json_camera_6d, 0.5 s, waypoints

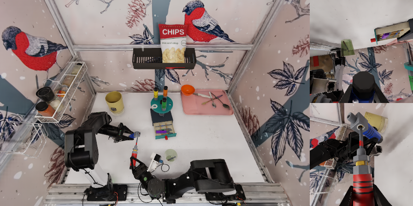R -107 284 715, -62 -60 50, 17 52 84, 26. L -130 190 819, 89 32 32, 12 -85 52, 26. Camera 885, 0 -65 -76
{"right": {"position": [-0.107, 0.284, 0.715], "rotation": [0.766, -0.605, 0.218, 0.172, 0.520, 0.837], "gripper": 0.026}, "left": {"position": [-0.130, 0.190, 0.819], "rotation": [-0.436, 0.426, 0.793, 0.119, -0.846, 0.520], "gripper": 0.026}}

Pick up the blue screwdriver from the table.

{"right": {"position": [-0.106, 0.284, 0.715], "rotation": [0.766, -0.605, 0.218, 0.172, 0.520, 0.837], "gripper": 0.000}, "left": {"position": [-0.131, 0.198, 0.815], "rotation": [-0.437, 0.422, 0.795, 0.122, -0.847, 0.517], "gripper": 0.000}}
